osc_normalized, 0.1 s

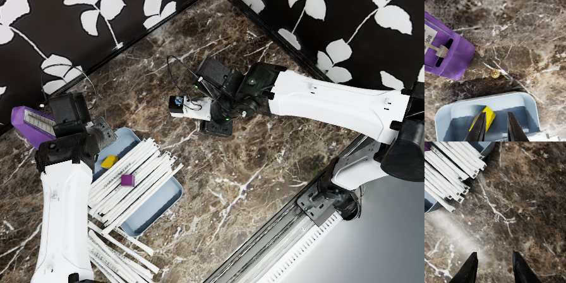R 333 -136 138, 29 28 -91, 71 -71 1, 44. L 498 93 117, 47 -8 -88, -11 -99 3, 24. Camera 138 13 781, 22 -20 -96, -65 -76 0

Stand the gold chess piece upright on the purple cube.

[0.000, 0.003, 0.000, 0.002, 0.000, -0.005, 0.05, 0.031, -0.014, -0.024, 0.000, 0.000, 0.000, 0.49]
